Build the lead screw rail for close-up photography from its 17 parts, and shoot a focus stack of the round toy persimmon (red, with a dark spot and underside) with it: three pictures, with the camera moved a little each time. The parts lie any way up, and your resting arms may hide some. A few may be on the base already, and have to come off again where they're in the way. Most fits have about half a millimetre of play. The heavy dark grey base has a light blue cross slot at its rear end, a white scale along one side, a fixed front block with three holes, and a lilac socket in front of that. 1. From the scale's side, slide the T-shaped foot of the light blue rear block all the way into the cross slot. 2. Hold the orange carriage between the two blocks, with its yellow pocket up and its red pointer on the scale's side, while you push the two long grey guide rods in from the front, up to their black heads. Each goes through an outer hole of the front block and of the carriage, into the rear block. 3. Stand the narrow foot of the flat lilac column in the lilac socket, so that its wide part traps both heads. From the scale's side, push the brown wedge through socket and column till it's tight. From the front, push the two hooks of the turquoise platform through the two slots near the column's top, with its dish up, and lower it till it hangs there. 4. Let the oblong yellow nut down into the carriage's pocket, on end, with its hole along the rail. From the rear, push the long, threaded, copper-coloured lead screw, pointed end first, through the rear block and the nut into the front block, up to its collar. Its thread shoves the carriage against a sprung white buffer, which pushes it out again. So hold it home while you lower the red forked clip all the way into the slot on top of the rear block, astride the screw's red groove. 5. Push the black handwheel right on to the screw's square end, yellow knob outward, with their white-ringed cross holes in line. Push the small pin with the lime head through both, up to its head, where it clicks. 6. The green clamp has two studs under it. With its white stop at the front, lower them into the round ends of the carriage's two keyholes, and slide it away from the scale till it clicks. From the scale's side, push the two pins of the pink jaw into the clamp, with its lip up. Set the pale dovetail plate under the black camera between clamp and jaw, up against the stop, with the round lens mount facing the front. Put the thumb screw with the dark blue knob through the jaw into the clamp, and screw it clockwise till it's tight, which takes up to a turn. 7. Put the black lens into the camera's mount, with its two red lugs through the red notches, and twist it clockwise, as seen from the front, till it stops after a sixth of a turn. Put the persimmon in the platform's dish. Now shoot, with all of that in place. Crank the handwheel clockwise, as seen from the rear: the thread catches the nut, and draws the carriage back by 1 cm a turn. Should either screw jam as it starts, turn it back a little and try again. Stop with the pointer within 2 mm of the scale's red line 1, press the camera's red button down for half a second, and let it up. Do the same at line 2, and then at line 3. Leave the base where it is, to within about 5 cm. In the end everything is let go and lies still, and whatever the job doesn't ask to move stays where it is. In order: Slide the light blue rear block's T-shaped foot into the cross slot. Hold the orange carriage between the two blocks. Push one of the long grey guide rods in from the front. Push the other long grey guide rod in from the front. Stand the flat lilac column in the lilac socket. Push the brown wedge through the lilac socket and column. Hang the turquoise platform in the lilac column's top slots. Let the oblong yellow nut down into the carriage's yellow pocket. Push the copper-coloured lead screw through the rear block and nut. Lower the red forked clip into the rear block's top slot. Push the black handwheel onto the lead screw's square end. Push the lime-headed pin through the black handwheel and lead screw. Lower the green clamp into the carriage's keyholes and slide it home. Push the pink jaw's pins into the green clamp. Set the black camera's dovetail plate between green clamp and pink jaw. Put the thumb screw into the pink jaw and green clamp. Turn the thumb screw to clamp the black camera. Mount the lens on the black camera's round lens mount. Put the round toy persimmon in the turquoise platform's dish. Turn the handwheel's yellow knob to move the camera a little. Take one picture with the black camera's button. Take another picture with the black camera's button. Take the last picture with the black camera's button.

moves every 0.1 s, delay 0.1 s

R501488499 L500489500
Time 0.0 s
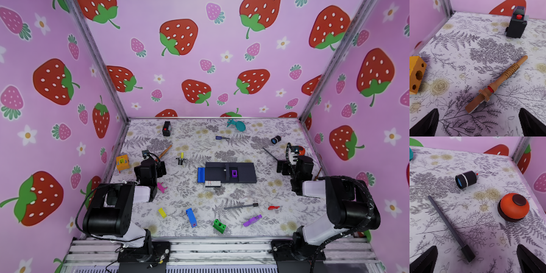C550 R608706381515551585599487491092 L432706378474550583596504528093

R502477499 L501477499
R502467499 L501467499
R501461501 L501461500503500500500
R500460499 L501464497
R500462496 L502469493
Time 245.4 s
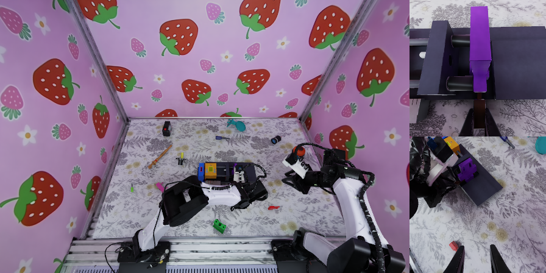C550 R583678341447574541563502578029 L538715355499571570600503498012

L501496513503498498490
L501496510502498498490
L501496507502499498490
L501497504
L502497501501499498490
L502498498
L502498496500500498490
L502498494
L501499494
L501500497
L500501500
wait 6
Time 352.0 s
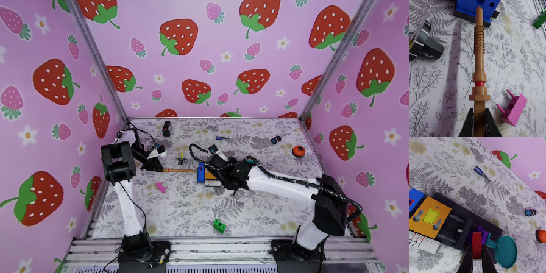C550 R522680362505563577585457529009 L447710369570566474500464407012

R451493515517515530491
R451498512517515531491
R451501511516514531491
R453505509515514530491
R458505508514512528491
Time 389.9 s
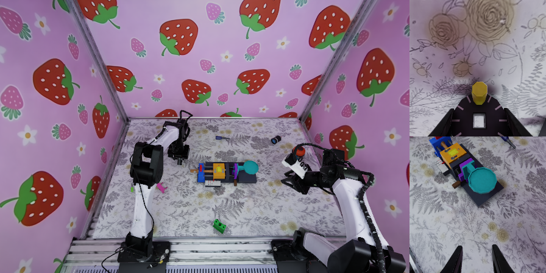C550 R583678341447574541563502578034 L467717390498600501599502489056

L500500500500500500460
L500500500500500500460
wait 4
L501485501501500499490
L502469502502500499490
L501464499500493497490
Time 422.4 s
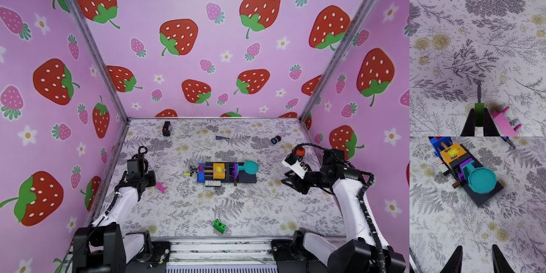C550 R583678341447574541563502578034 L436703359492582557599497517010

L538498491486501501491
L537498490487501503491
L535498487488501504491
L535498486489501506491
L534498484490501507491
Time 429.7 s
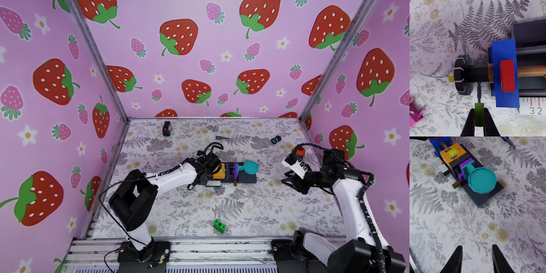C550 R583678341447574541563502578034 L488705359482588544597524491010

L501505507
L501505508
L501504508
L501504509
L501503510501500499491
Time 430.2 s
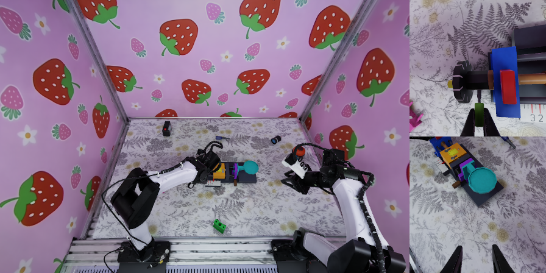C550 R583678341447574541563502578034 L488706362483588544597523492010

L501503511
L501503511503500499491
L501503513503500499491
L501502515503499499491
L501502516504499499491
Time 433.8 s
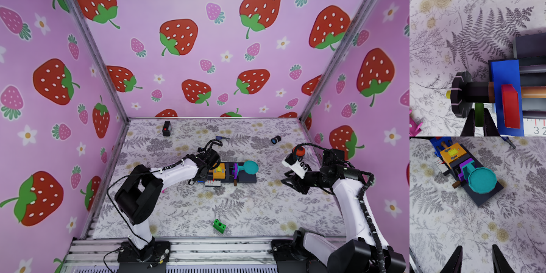C550 R583678341447574541563502578034 L488707365482588543597524490010

L503496523508497497491
L503497520508497496491
L503497518508498496491
L503498515507498497491
L502499513506498497491
L502500510505498497491
L502500507504499497491
L501501504503499498491
L501502501502499498491
L501502500
L501502500
L501502500
L500502500
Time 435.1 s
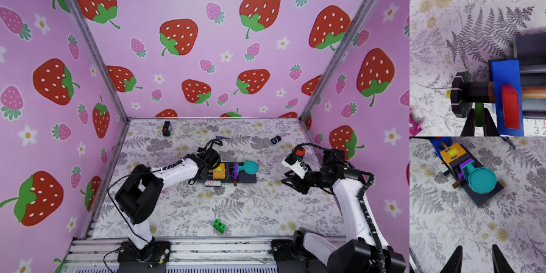C550 R583678341447574541563502578034 L488707365482589543597524491010

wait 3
L501502500
L501502500
L500502500501500499514
L500502500501500499512
L500502500501500499509
L500502498
hold
hold
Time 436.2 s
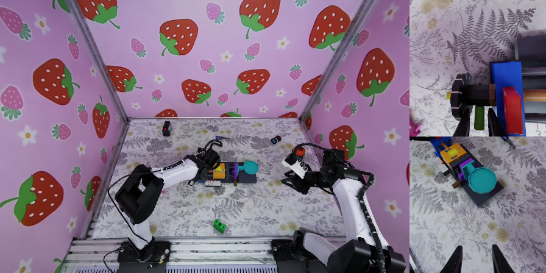C550 R583678341447574541563502578034 L488708365482588544597524492020

L501499499
L501499499
L501499498
L501499498
hold
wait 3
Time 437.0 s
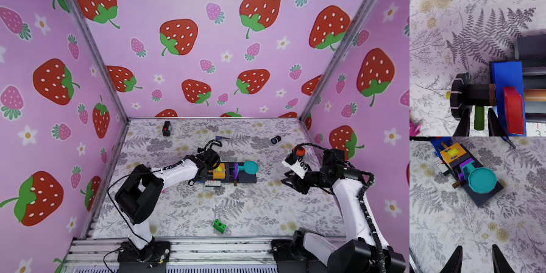C550 R583678341447574541563502578034 L488708365482588544597524492020

hold
hold
hold
R489496499500493496535 L502488498502500500500
R478491498500487491535 L505476497503500501500
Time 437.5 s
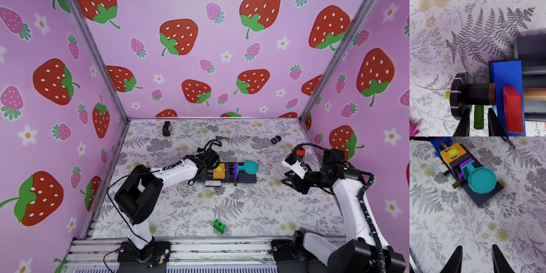C550 R583678341447574541562502578050 L488708365483588543597523491020

R469489497500481488519 L505464491502501500509
R470489496500481486500 L504456488501502499509
R477494495499485487500 L489458489499504498506
R482498495498488488500 L475463490497506497500
R485498495499490488500 L465470491494509498500
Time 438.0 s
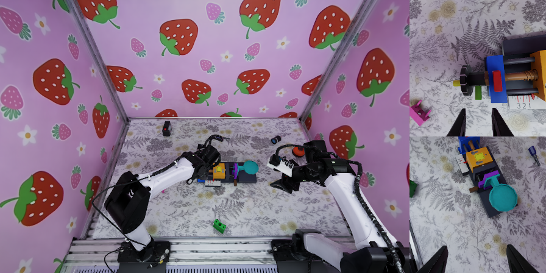C550 R569674340448581527537494593068 L488693361490589546598517488030

R491499497499494491500 L469482494494508500500
R489499497500493491500 L471488490494512501500
R487499497500492490500 L471490486494516500500
R482498496500489490500 L469486485495518498500
R479498495500487488500 L466481485497521496500
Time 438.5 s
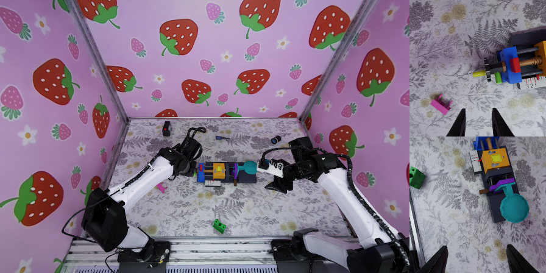C550 R561673337453586518521491597068 L475684358500591542597510478030

R478500493501486487500 L468483483498525495500
R483501495501490489500 L478492484498522497500
R483502493501489488500 L481496482499525497500
R480503492501488487500 L482497481501528496500
R472504489502483485500 L479498479504529494500
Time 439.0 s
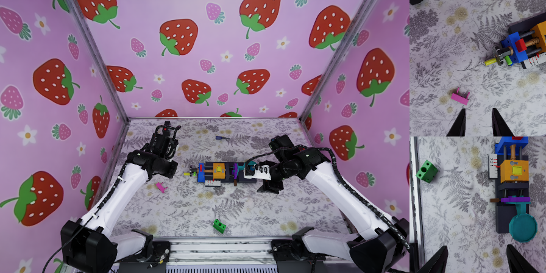C550 R549674333462592508496489599068 L460677352518589542590503456030

R471506487503483484500 L480496479507530494500
R473508486504483483500 L487499480510532493500
R474509486505484483500 L491501482511533492500
R475511485505484483500 L492505485513531491500
R475512484506484483500 L493506487514530489500
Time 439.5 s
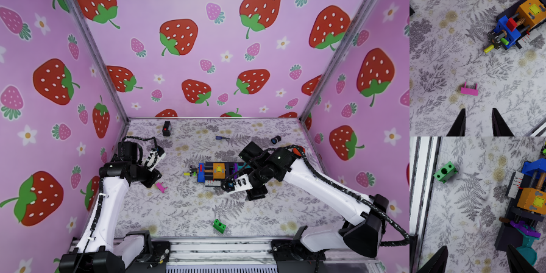C550 R536677326477597502469490594068 L450677346535583544577501436030

R476514482506484483500 L502503491512524491500
R476515481507483484500 L510498495508518493500
R477517480508484484500 L514497498505514495500
R478519480509484484500 L511498499502509496500
R487513488507489488500 L508500500501506497500
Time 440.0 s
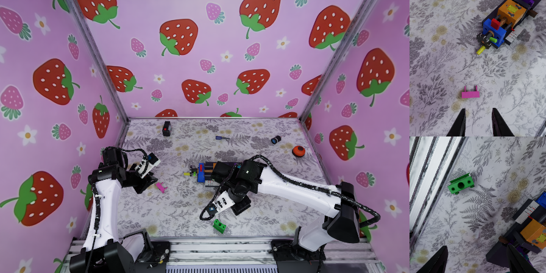C550 R523684316494600504443493582068 L449677344547576545565504424030

R489514488508489488500 L506501500500504497500
R488515485508488488500 L505501500499503497500
R490513488508490490500 L505501500499503497500
R489517485507489490500 L504502500499502498500
R491516489508491491500 L503501500
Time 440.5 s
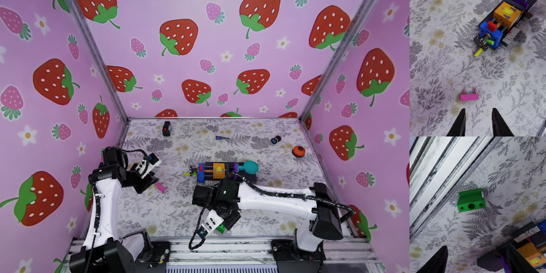C550 R517691307504599510429496571068 L450678344550575544563503423030

R490517489508491491500 L502500500
R491513492507493493500
R495512496506494494500
R498510500505496496500
R499511500505496496500
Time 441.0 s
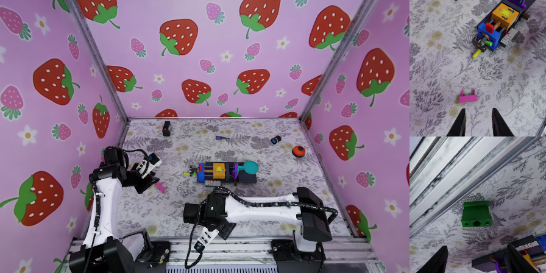C550 R514696303511598515423499564068 L451677344551575543563503422030

R500512499504496495500
R503513498504496494500
R504514499504496494500
R505513499504496494500
R505509501503497495500
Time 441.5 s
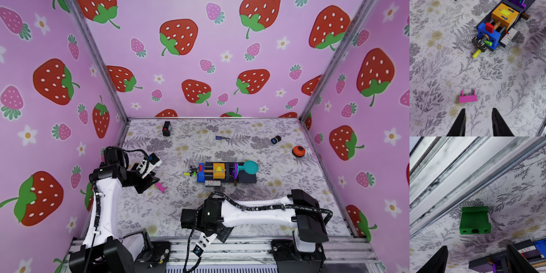C550 R512699301512598517421499561068 L451677344551575543563503422030

R505505502502498496500
R506503503502499496500
R506503503502499496500
R506503503502499496500
R506503503502499496500
R506503503502499496500
R506503502502499496500
R506503502502499496500
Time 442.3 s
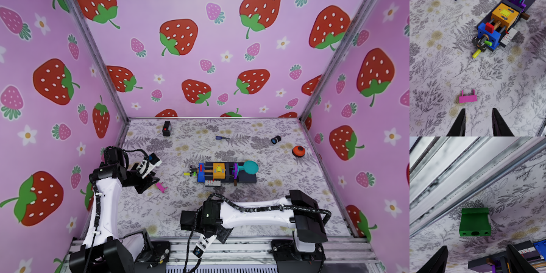C550 R513700302513597518420499561068 L451677344551575543563503422030

R505502501501499497500
R504501500
R502501499
hold
hold
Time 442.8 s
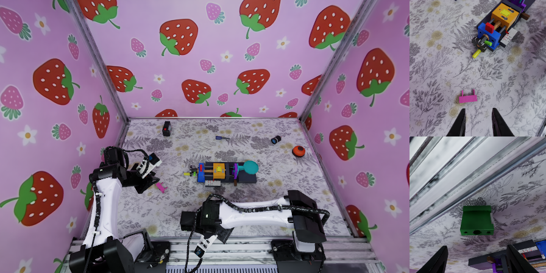C550 R514700302515597520420500560068 L451677344551575543563503422030

hold
R501502501
R502505503
R502506505
R499504506
R496504506
R496506507501502503500
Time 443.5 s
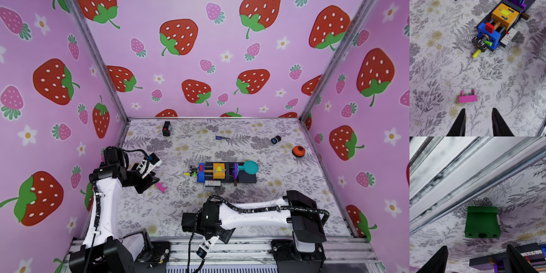C550 R516702302518597519419503559068 L451677344551575543563503422030

R496506507501502503500
R496507507501502503500
R496508507500502503500
R496507507
R496507507
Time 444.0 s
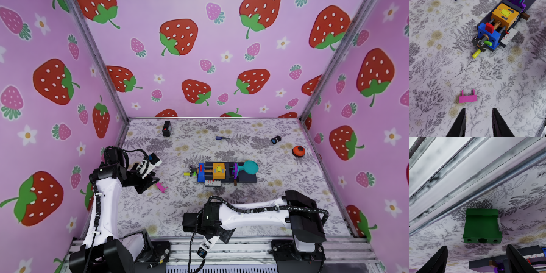C550 R516705303518596520419503559068 L451677344551575543563503422030

R495508506500501503500
R496507505
R496508506
R496508506500502503500
R496507506500502503500
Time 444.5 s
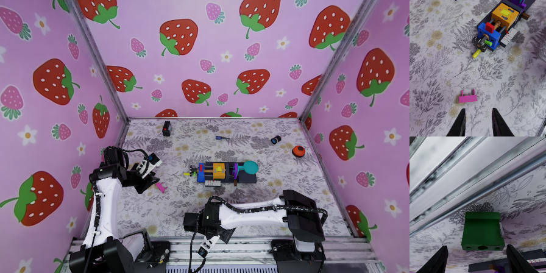C550 R517708303517597520419503559068 L451677344551575543563503422030

R496508506500502503500
R496509506501501503500
R496508506
R495505504
R493502502
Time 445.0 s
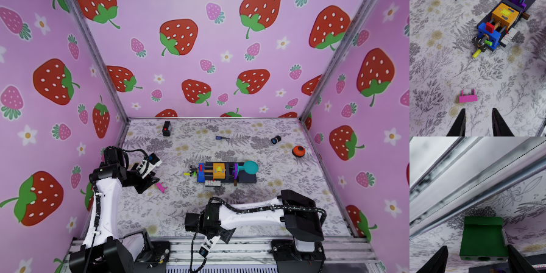C550 R517711304518596520419503559068 L451677344550575543563503422030

R493501502
R494500502
R494500503
R494499503500501503500
R494499503500501503500
R494500503500501503500
R495499502
R496499502
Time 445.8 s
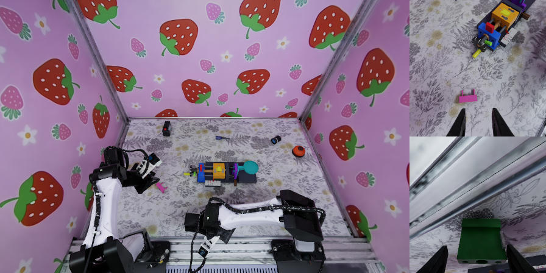C550 R516711304516597520419501559068 L451677344550575543563503422030

R497499501
R498499501
hold
hold
hold
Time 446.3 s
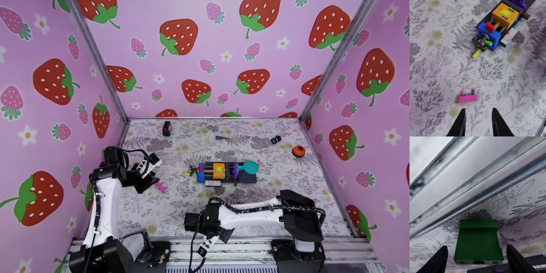C550 R516711304515597520419501559068 L451677344550575543563503422030

hold
hold
R499499500500500500460
R499499500500500500460
R499499500500500500460
R500499500500500500460
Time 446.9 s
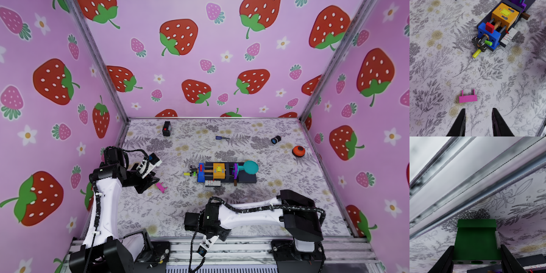C550 R515711304515597520419500559052 L451677344550575543563503422030

R501500500500500499460
hold
hold
hold
R502501500
R502500500
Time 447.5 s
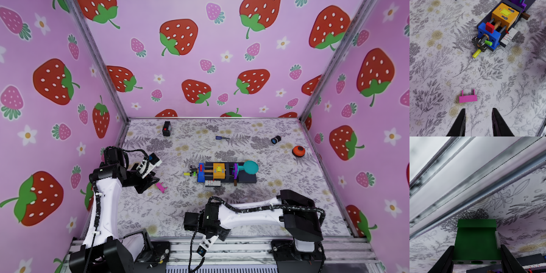C550 R515711304515597520419500559052 L451677344550575543563503422030

hold
hold
hold
hold
R498486500500500501490
R496472500500500502490
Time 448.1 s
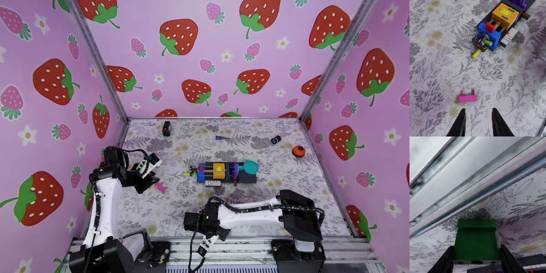C550 R515709304516597520419501559052 L451677344550575543563503422030

R492466506504505508490
R490465512507511513490
R495473517509515515490
R495478521511518517490
R491482523512519519490
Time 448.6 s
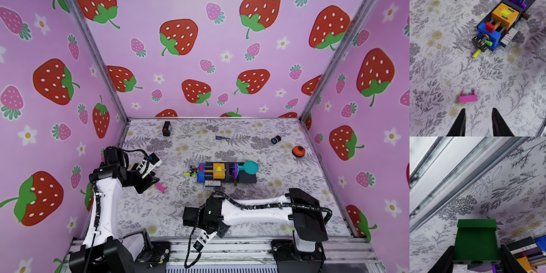C550 R513701308508597524426490567052 L451677344550575543563503422030

R489486524513520520490
R487486525513520521490
R485485526513521523490
R485484526513521524490
R485483527513521525490
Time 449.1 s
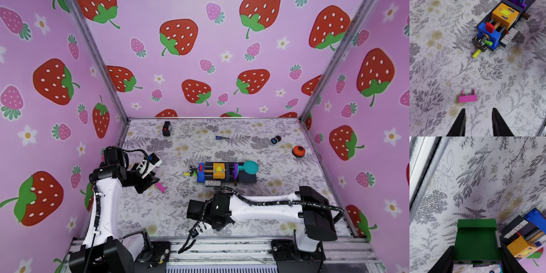C550 R511698315498594535446469578052 L451677344550575543563503422030

R485482527513521525490
R485481527513521525490
R485481527512522526490
R486480528512522527490
R487480528512522527490
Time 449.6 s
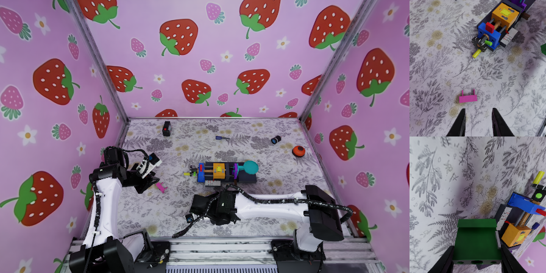C550 R508696324488587548476450583052 L451677344550575543563503422030

R487478528512522528490
R487478528512522528490
R488477528512522529490
R490476528513522529490
R491475527513522530490
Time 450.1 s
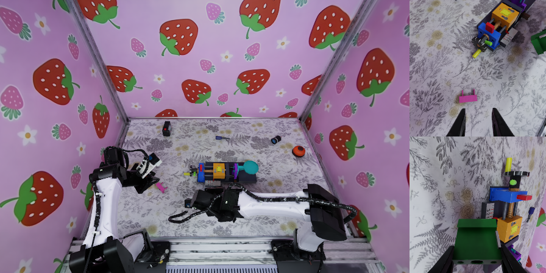C550 R507695332483578560507440580052 L451677344550575543563503422030

R492474527512522531490
R492474527512522531490
R494473528512522531490
R495473527513522532490
R497475526513522532490
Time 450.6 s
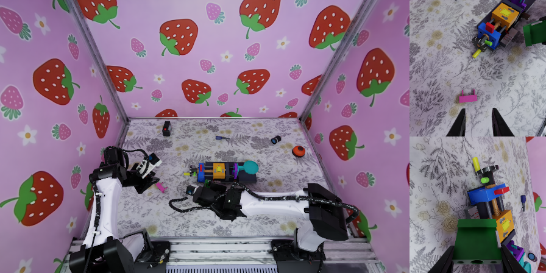C550 R506693339481569570536439570052 L451677344550575543563503422030

R498475526513522532490
R498475526512522532490
R499476526512522532490
R501478525512522532490
R504481524513521532490
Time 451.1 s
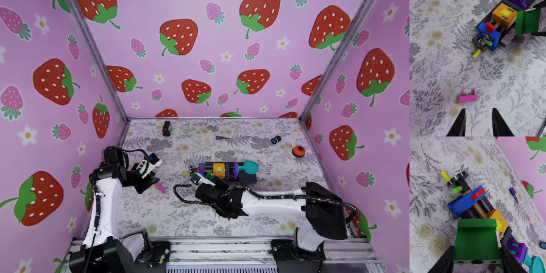C550 R508691347482556581567447552052 L451677344550575543563503422030

R506484523513521531490
R506485522513521531490
R506485522513521532490
R508487521512521532490
R511490520512521532490
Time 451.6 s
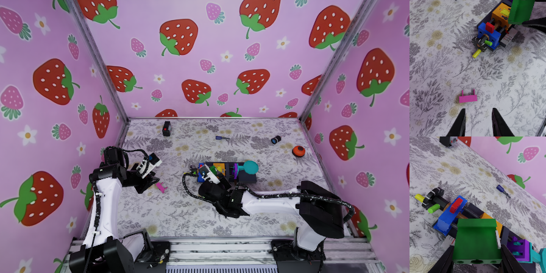C550 R510691353486546588586461533052 L451677344550575543563503422030

R512490519513521532490
R513493517513521531490
R513493516513519529490
R512492513512516526490
R510492510511513522490
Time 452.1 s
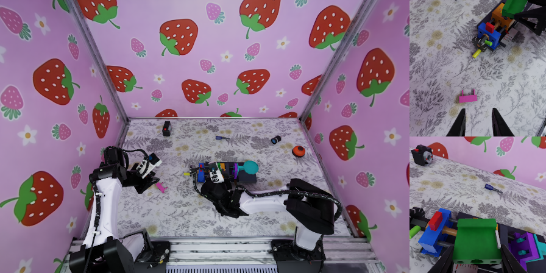C550 R515694358495536593597481513052 L451677344550575543563503422030

R508492507510511519490
R506494506509510517490
R507495505508509516490
R508497505508508515490
R509497505507508514490
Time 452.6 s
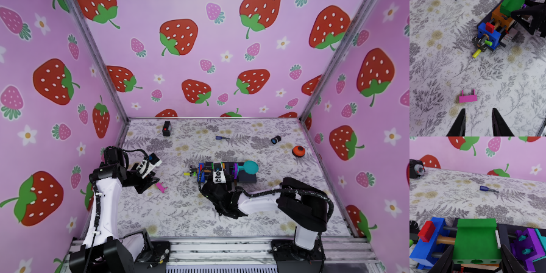C550 R516696360498531595600492505052 L451678344550575543563503422030

R507495504507507511490
R505492503506506509490
R505490502506505508490
R504490502506504508490
R504490501506504508490
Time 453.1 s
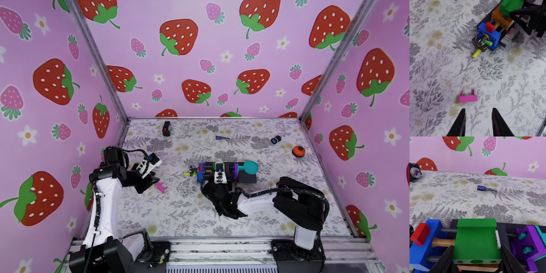C550 R517697361499530595600495502052 L451678344550575543563503422030

R504491501505504507490
R504492501504503506490
R501493501503502506490
R500494501502501505490
R499495501502501503490
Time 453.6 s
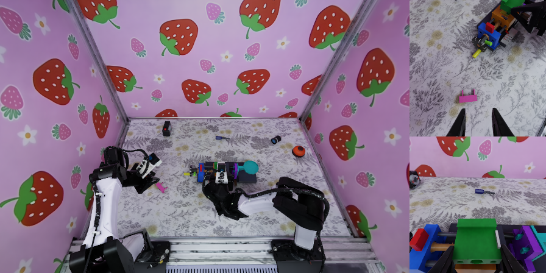C550 R518695361501526597600500499052 L451678344550575543563503422030

R499497500
hold
hold
hold
hold
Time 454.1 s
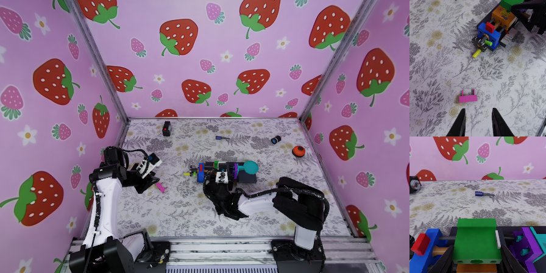C550 R518695361501525597600502498052 L451678344550575543563503422030

R500503499
R500506499
R500508500
R499510499499500500490
R498513499498499499490
R498512499
R498513499
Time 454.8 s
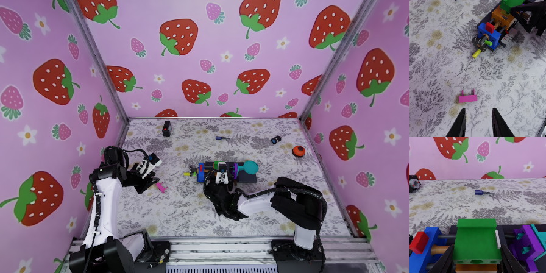C550 R518697361502525597600502498052 L451678344550575543563503422030

R497513498498499500490
R497513498
R499510499
R500507500
R500505500
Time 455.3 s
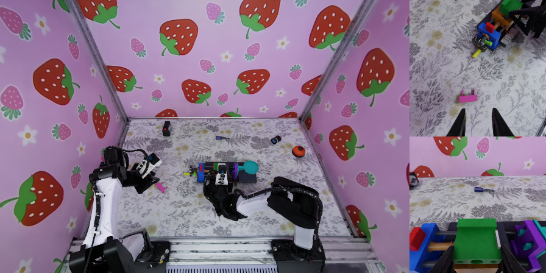C550 R518699361502526597600502497052 L451678344550575543563503422030

R499505500
R498505499
R498505499
R498505499
R497504500
R497504500
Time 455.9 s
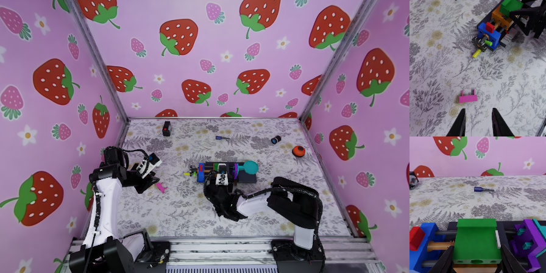C550 R518699361502526597600502498052 L451678344550575543563503422030

R498503500
R498501500
hold
hold
hold
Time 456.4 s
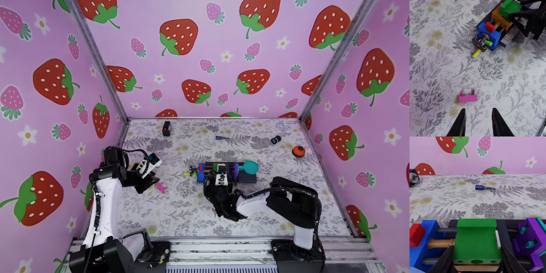C550 R518700361501527596600501499052 L451678344550575543563503422030

R500501500
R500502500
R499502500
R499501500
R499500500500501500490
R499500501
R500503501
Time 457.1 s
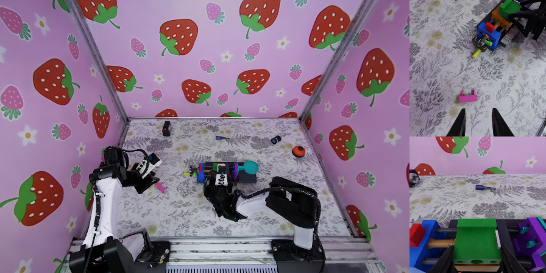C550 R518700361501527596600502499052 L451678344550575543563503422030

R501506501500502499490
R501507500
R500504500
R501503500
R501500500
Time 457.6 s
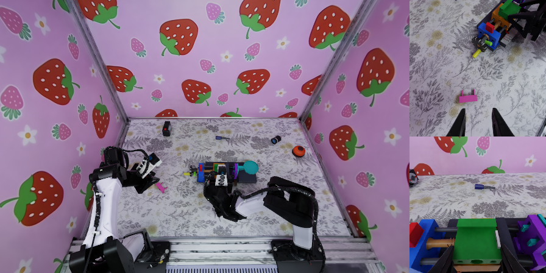C550 R518702361502526596600503498052 L451678344550575543563503422030

R501497501
R501496500
R501499500
R501501500
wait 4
R499500503499499499490
R498500506
R497499505
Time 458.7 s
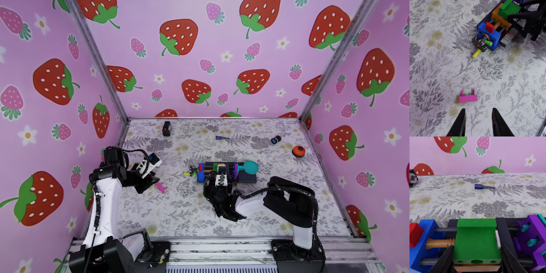C550 R518702361502527596600503497052 L451678344550575543563503422030

R496499507
R495499508
R496498510
R497497511501499501490
R498497510
